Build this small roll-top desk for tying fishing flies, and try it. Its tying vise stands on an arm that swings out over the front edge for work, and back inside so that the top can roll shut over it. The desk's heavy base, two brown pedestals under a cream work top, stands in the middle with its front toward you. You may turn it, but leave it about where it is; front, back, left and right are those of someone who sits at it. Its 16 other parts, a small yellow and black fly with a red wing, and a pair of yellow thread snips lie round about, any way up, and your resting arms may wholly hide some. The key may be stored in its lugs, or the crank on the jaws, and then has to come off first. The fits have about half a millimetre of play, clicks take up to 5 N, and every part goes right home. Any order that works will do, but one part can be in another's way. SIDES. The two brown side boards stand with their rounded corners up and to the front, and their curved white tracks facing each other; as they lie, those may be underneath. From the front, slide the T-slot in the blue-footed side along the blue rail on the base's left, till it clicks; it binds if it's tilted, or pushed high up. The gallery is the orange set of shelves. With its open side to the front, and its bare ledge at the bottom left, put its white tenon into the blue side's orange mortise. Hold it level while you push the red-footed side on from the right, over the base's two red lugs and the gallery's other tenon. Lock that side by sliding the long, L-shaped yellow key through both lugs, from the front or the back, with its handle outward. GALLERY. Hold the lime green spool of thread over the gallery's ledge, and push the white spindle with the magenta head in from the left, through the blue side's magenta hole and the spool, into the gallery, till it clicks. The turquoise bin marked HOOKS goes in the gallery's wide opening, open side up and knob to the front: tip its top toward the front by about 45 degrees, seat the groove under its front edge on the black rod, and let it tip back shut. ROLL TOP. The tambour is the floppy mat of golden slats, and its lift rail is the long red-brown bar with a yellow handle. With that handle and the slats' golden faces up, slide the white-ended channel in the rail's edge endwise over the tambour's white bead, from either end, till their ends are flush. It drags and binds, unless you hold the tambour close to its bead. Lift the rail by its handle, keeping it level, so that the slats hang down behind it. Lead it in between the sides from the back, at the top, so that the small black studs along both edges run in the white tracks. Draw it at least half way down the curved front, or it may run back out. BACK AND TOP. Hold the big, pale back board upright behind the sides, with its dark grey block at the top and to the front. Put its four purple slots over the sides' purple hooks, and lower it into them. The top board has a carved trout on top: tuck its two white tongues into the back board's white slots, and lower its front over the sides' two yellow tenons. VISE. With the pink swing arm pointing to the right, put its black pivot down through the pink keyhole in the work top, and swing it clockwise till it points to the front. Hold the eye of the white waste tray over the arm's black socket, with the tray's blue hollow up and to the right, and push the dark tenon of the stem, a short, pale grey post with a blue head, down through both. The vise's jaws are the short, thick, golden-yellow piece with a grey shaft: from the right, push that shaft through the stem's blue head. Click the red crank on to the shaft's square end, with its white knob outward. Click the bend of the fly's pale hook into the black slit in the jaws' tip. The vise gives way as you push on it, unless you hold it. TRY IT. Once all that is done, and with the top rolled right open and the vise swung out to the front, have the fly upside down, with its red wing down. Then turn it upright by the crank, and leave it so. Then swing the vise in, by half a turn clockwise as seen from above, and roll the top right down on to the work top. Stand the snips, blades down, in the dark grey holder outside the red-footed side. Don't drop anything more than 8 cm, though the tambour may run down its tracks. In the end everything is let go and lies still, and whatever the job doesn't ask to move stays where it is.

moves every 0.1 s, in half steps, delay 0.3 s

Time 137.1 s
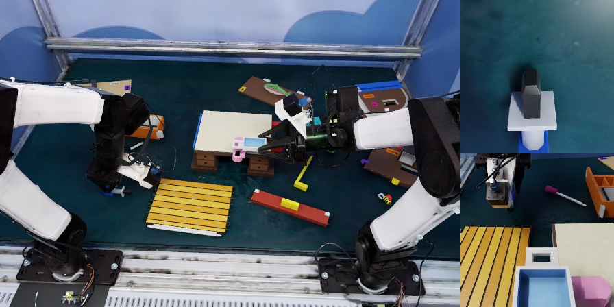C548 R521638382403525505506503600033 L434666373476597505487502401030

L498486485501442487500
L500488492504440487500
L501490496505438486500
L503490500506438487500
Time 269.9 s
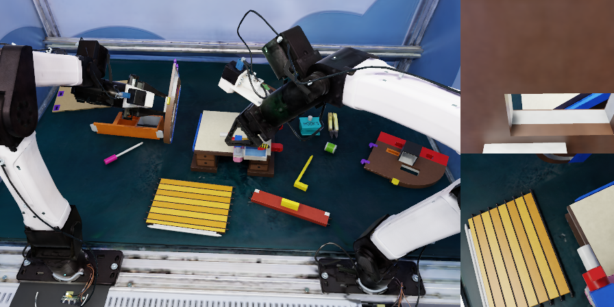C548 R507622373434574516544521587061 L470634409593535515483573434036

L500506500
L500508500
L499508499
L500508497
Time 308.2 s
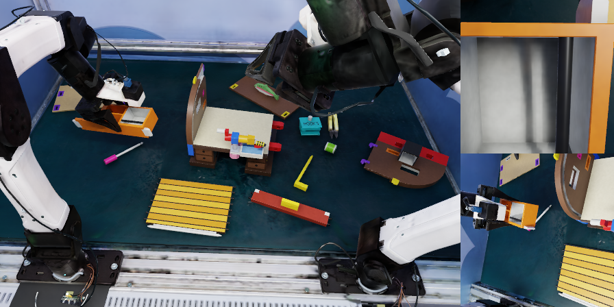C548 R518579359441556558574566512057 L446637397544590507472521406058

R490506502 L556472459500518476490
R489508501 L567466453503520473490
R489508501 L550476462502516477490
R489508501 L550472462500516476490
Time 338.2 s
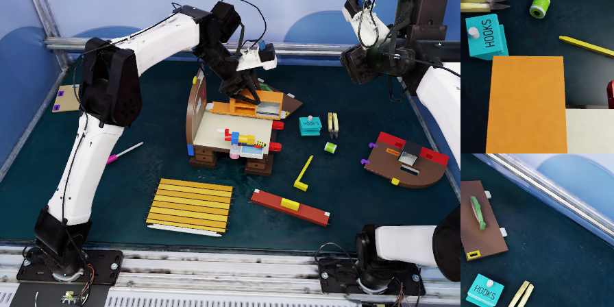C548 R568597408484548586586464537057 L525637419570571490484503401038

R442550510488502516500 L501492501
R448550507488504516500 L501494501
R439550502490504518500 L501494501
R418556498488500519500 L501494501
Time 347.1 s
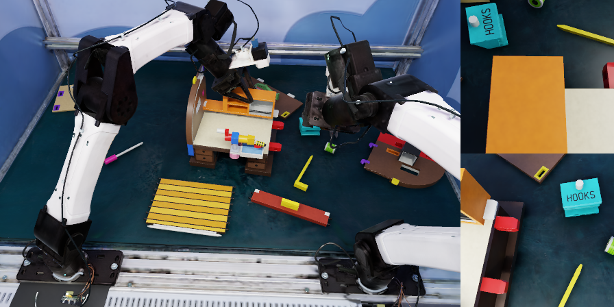C548 R557626391488574566598520496057 L520636420569571490483503402038

R567516474483508495500
R561512474483506495500
R567508477483508495500
R584508479481514497500
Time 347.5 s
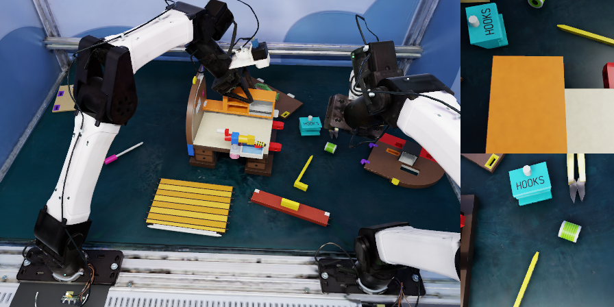C548 R570630389496580560597517484057 L520636420569571490483503402038

R561508480484508497500
R557510479483504498500
R563510478481506497500
R583508480480512498500
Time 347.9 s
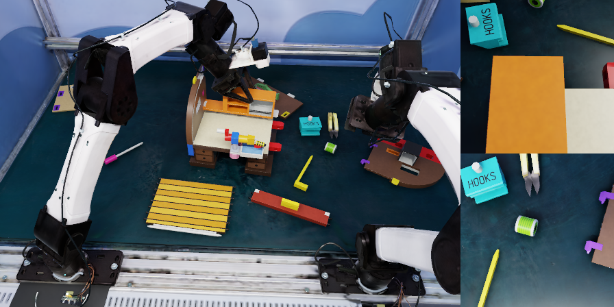C548 R580631388501583555596515475057 L520636420569571490483503402038

R558508480483506498500
R556508483483506498500
R560510484483508498500
R579512488480514498500
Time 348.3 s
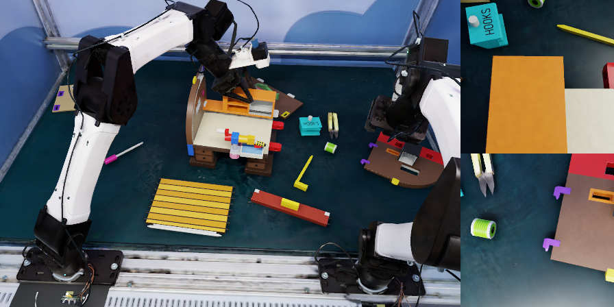C548 R592633387506587548593512466057 L520636420569571490483503402038

R560510487484510499500
R554512494484508499500
R550512499486508498500
R553514504486510498500
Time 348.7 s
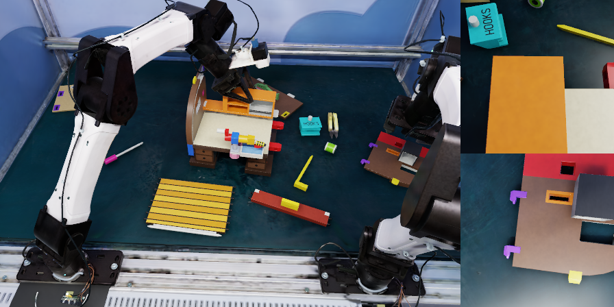C548 R605635386511591540590509456057 L520636420569571490483503402038

R548514500486510498500
R543506501488508495500
R533502505491506495500
R522502506494504495500
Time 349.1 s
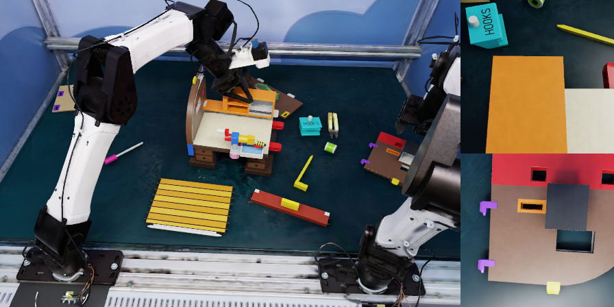C548 R611638388511593534588507452057 L520636420569571490483503402038

R517504505494504497500
R513504504494504497500
R512502508496504496500
R512504508496504496500
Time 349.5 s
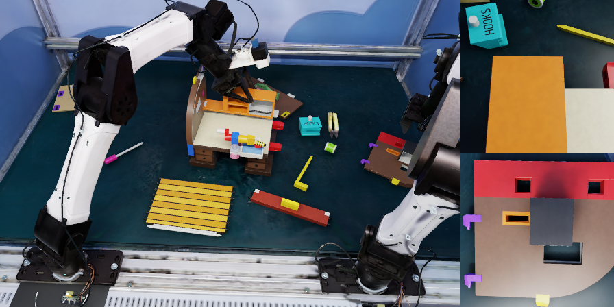C548 R615640390512594531586505450057 L520636420569571490483503402038

R510502507496504496500
R507500504
R504498498
R504496496
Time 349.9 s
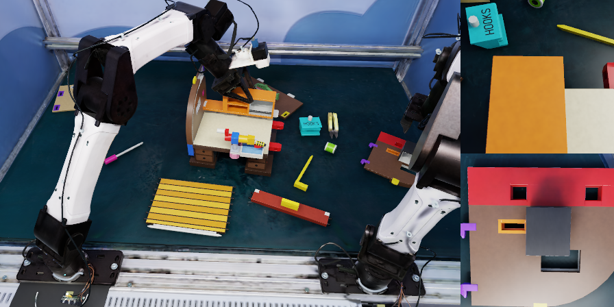C548 R616641392513595529586504449057 L520636420569571490483503402038

R504496493
R504496493
R504496493
R501496493
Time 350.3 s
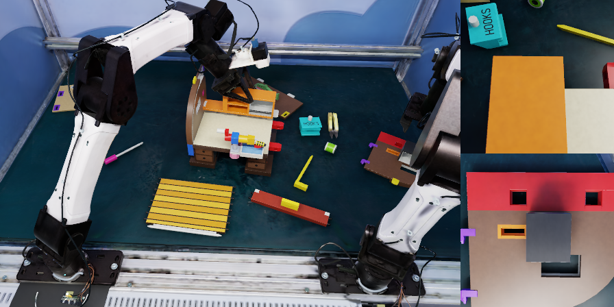C548 R617641393514595529586503448057 L520636420569571490483503402038

R500500492
R498502493
R498502493
R498500496
hold
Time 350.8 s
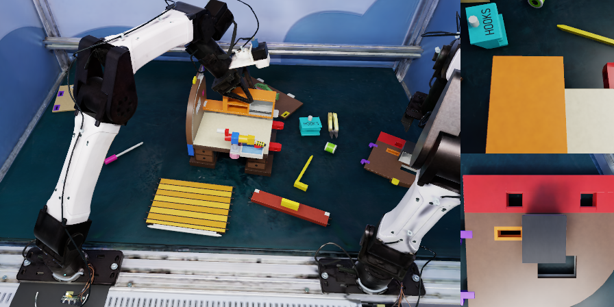C548 R617641393515595529585502448057 L520636420569571490483503402038

hold
hold
hold
R506520508507500498500
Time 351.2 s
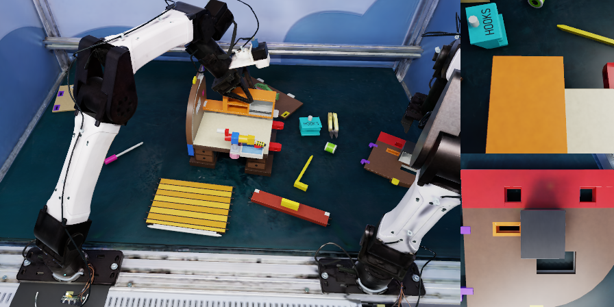C548 R617641392515595527585502448057 L520636420569571490483503402038

R512542514514500494500
R515564519518500489500
R515570522521500489500
R523558534528500484500
R528548541530500481500
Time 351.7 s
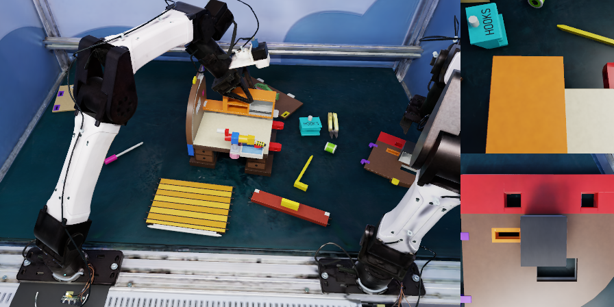C548 R617645393516594529585502448057 L520636420569571490483503402038

R524532536525500485500
R524526533521500486500
R521526530518500489500
R515530519512500492500
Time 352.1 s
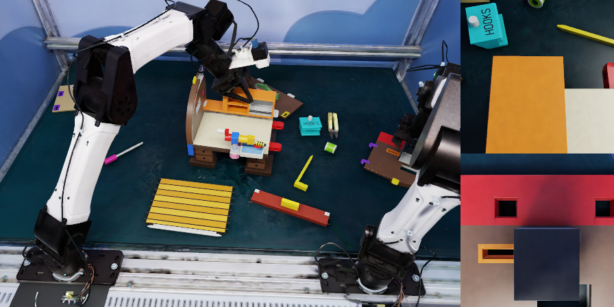C548 R618656395519591536585502448057 L520636420569571490483503402038

R512534514507500495500
R512528514
R512528511
R509524505
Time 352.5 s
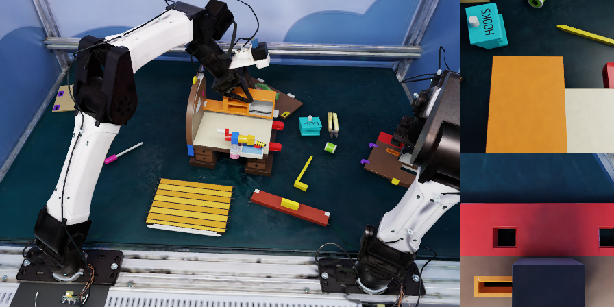C548 R620659399523588542585502448057 L520636420569571490483503402038

R509524502
R507526501
R507530501
R507532501
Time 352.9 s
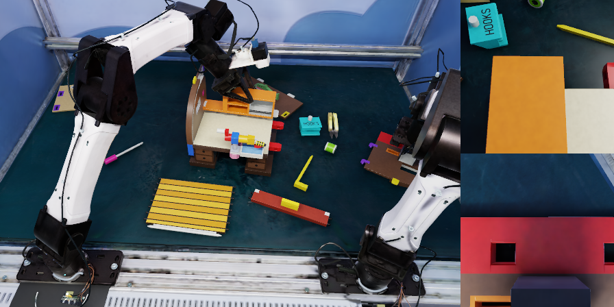C548 R622661401524587544585503448057 L520636420569571490483503402038

R506528497
R504522496
R503516494
R503516494
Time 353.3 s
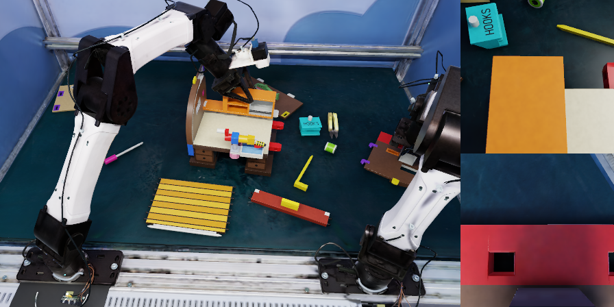C548 R623663402524587544585503448057 L520636420569571490483503402038

R502516491
R502516491
R502514491
R503508497
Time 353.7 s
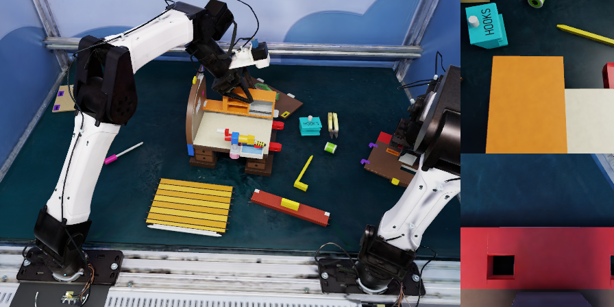C548 R623663403524586544585503448057 L520636420569571490483503402038

hold
hold
hold
hold
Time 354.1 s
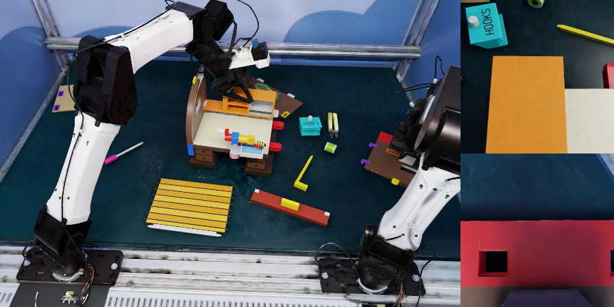C548 R623665402524587544585502448057 L520636420569571490483503402038

hold
R499502499499500501460
R499502499499500501460
R499502499499500501461
